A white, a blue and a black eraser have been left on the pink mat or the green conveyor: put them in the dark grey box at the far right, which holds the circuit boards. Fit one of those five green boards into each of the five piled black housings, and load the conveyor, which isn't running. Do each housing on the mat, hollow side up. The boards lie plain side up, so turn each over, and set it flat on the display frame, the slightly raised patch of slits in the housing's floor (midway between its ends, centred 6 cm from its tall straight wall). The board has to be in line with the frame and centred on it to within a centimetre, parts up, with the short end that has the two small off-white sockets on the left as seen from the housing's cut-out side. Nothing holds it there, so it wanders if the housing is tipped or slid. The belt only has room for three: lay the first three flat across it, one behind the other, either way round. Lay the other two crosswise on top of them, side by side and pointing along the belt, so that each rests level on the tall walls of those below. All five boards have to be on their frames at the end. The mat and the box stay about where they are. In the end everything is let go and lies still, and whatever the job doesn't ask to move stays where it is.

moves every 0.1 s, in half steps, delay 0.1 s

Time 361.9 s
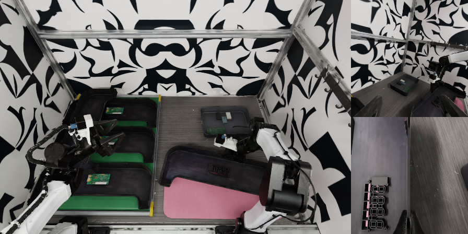C553 R554704350446584509522503597004 L455643348583481552549481415072

R460496398465488525497 L511502490505500491500
R463494404465492525497 L508506497503498492500
R463492404465494525497 L504506499501498492500
R461490406465494525497 L504508501501498492500
R461492406463494525497 L504508501501498492500
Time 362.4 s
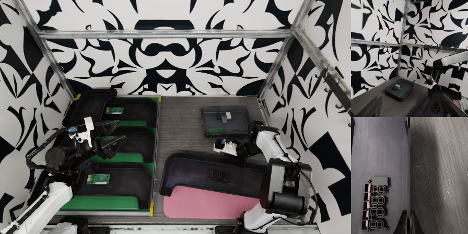C553 R553705345445583505516505599004 L458640344585475547544484412072

R461492406463494523497 L506512501499498492500
R462490412463496523497 L503516508497496494500
R465490416465496523497 L500520512493494495500
R465488420465498523497 L496522517493492495500
R467488422465498523497 L496524517492492497500
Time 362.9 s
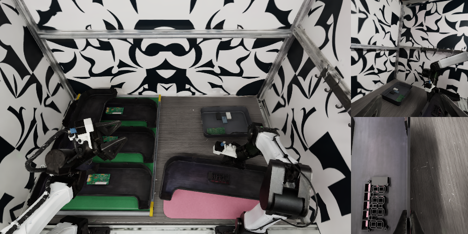C553 R552705343444583503514506599004 L459638342585472544542487410072

R467488422465500523497 L496524517494494497500
R467488422465500523497 L498524516492494497500
R470488425464500521497 L498520514494494497500
R476486439470500516497 L499510508496496499500
R483486450473502512497 L499504504
